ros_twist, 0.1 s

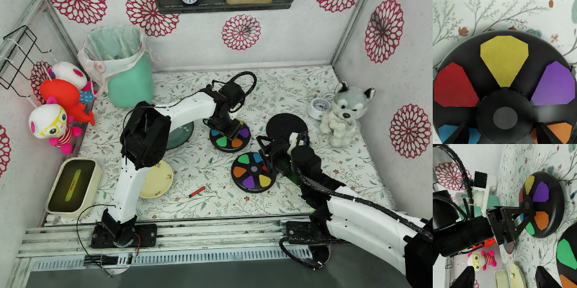R 240 -136 143, 79 54 -27, -19 -21 -96, 55. L 367 -31 49, 23 -18 -96, -60 -80 1, 64. Camera -198 -1 832, 55 1 -84, -1 -100 -2

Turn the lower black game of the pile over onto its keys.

right_twist: {linear: {x: 0.000, y: 0.000, z: 0.000}, angular: {x: 0.00, y: 0.00, z: -0.03}}
right_gripper: {position: 0.055}
left_twist: {linear: {x: 0.000, y: 0.000, z: 0.000}, angular: {x: 0.00, y: 0.00, z: 0.00}}
left_gripper: {position: 0.064}
